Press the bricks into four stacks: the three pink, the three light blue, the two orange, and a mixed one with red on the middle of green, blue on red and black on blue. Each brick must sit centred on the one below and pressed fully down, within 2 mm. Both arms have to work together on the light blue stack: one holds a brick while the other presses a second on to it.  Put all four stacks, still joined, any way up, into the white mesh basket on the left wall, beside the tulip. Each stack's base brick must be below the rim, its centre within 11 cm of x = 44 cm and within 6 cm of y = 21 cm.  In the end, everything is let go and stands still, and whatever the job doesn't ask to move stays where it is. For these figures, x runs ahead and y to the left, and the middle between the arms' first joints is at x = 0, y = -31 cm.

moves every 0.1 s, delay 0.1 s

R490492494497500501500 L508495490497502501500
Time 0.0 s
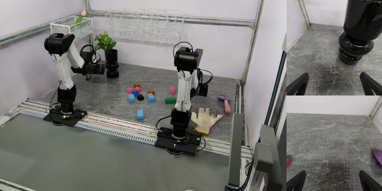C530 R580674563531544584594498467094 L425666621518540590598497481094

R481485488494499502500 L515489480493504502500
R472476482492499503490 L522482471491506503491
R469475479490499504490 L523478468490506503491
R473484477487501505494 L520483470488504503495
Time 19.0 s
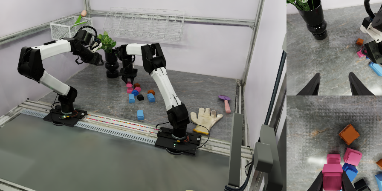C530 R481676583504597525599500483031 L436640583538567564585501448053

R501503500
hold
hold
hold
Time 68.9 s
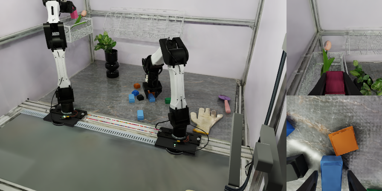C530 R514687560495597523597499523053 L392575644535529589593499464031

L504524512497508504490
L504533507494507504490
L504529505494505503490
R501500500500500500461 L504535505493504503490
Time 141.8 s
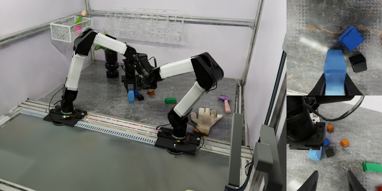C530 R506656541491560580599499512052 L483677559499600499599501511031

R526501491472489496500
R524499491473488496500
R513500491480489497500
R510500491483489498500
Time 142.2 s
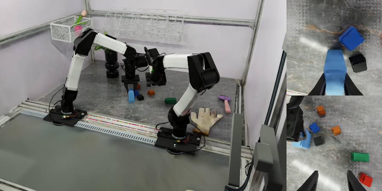C530 R517657541492580559599498515052 L483677559499600499599501511031

R510499492485490498500
R512495497487492498500
R510492499491494499500
R506494498493494500500
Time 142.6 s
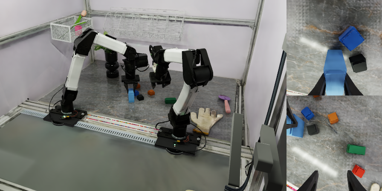C530 R522659539492590543598498521052 L483677559499600499599501511031

R504496499495495500500
R504497501496496500500
R503496503498496500500
R504495504498496500500
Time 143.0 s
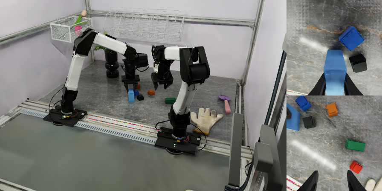C530 R525660537493594534597499524052 L483677559499600499599501511031

R503494505499497500500
R501493505
R499492504502498501500
R498491505503498502500
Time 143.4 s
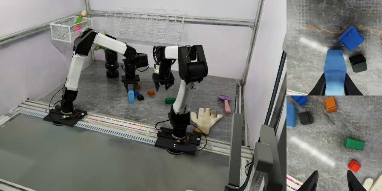C530 R527662537493595530597499526052 L483677559499600499599501511031

R498490505503499502500
R498490506504499502500
R498490506504499502500
R498491505504499501500
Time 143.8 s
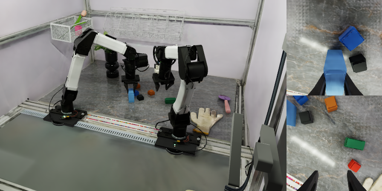C530 R527661537493595530596499527052 L483677559499600499599501511031

R499493504503500501500
R499494503
R499496502
R499497501
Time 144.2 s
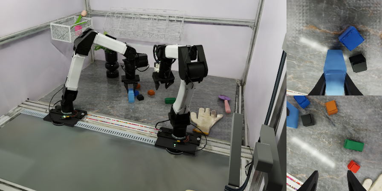C530 R526659538492594532596499527052 L483677559499600499599501511031

hold
hold
hold
hold
L500501500500500501523
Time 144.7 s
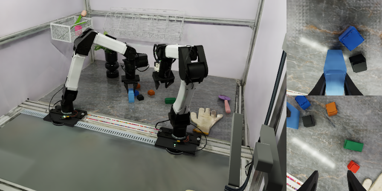C530 R526659538492594532596499527052 L483677559499600499599501511031

L500501500500500501523
L500500500500500501518
L500497501
L500495501
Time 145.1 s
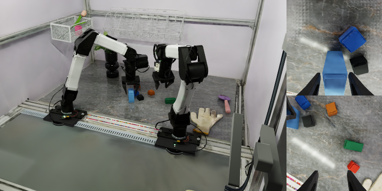C530 R526659538492594533596499527052 L483678559499600499599501511052

L500495501
L500486501
L500477501
L501470501
L501467501
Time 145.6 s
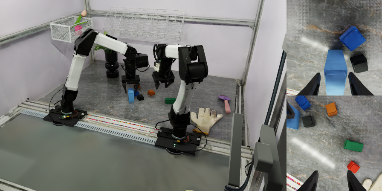C530 R526659538492594533596499527052 L483676559498600499599502511052

L499474501509500500500
L497481502516500501500
L497486504523500501500
L498489505526500501500
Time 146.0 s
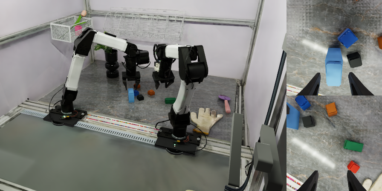C530 R526659538492594533596499527052 L483671560496600506599503511052

L499490509528499500500
L501489513529498500500
L502488514530498499500
L502487514531498498500
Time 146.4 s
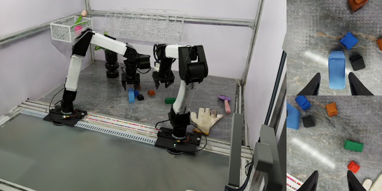C530 R526659538492594533596499527052 L482672559492595530599505509052

L501487514531498498500
L501485514531498498500
L503484514531498498500
L502485513531498498500
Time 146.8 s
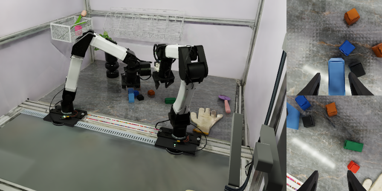C530 R526659538492594533596499527052 L482671560491584554599504510052

L501489512531499500500
L499493511531499501500
L499495510523499501500
L500494509516499500500
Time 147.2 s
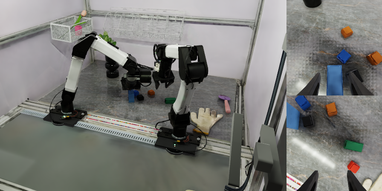C530 R526659538492594533596499527052 L483670562491567574599502510052

L501492508510499499500
L500494506507499499500
L500496504505500500500
L500497503504500500500
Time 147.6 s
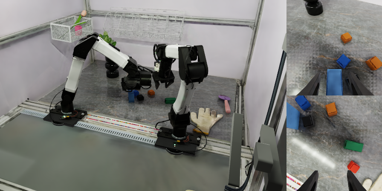C530 R526659538492594533596499527052 L483669563491561579599500511052

L500499502
hold
hold
hold
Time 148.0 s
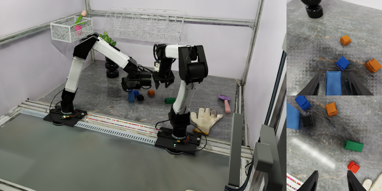C530 R526659538492594533596499527052 L483668564491558581599500512052

hold
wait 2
L500508501
L499517503498500501500
L499523504
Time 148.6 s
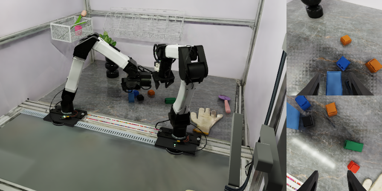C530 R526659538492594533596499527052 L482669564491558581599500511052

L501524504
L502516502
L503508502
L502502502
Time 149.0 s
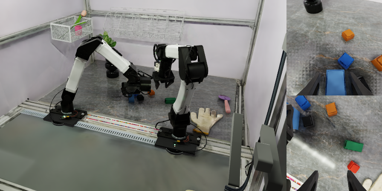C530 R526659538492594533596499527052 L482676564491558581599501511052

L501501502
L500501502
L500501502
L500501502
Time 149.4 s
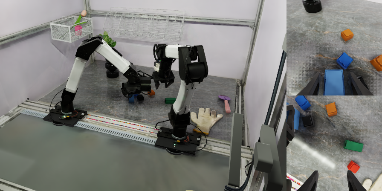C530 R526659538492594533596499527052 L483676564491558581599500511052

hold
hold
hold
L501500499499499499462
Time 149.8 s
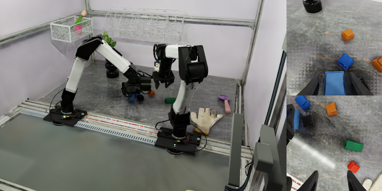C530 R526659538492594533596499527052 L482676564490559580599501511052

L501499500500499499462
L501499500500499499479
L501499500500499499484
L501499500500499499484
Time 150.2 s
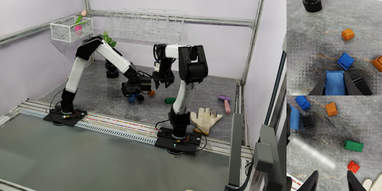C530 R526659538492594533596499527052 L482676564490559580599501511031

L501499500500500499484
hold
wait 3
L500485500
L500471500
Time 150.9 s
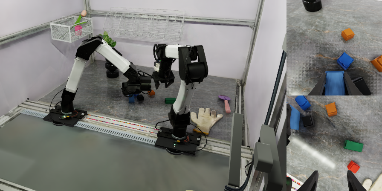C530 R526659538492594533596499527052 L483676564491559580599501511031

L498457502
L495447503
L491444504
R496502508500498500500 L483447508501502501490
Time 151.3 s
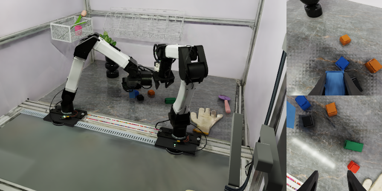C530 R526659538492594533596499527052 L483667565491559580599500511031

R491503516 L476453511502503502490
R488504523501496500500 L471455514502504503490
R488499521502496501500 L476467510502503503490
R484497526504495501500 L475470511502504504490
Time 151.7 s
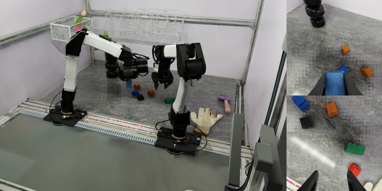C530 R525662542492595530596499527052 L477651569493559580599497511031

R480497531504494501500 L473472513503505505490
R476500538503492501500 L468468516503505505490
R481500530503493501500 L475471513503504502490
R480500531503493502500 L478469513504505501490
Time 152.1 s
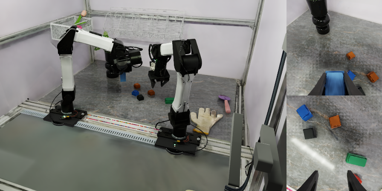C530 R520663552491595531595499531052 L469643573493559581600500509031

R478499533503492502500 L477472513504506502490
R473501541503491502500 L473469517504506502490
R477501532502492501500 L479472513503505501490
R478502530502492501500 L481471512503505500490
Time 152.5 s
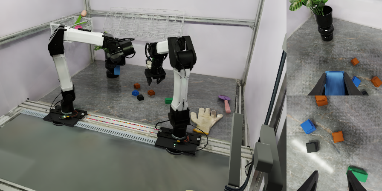C530 R516664561489594532593499536052 L462636578494557582600501506031

R477501531502492501500 L481473512502506501490
R474502538502491501500 L477469515502506500490
R478503529502492501500 L482474512502506499490
R478505528501492501500 L484472511503507499490
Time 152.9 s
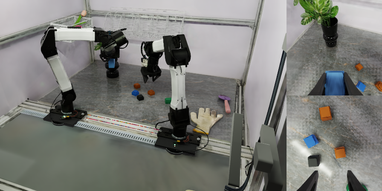C530 R510666571487594532591499541052 L454627582495556583600502504031

R477504529501492501500 L485472512503507500490
R473504537501491501500 L481468516503507499490
R479506525500492501500 L486470512503506498490
R480508521499492500500 L487465512504507496490
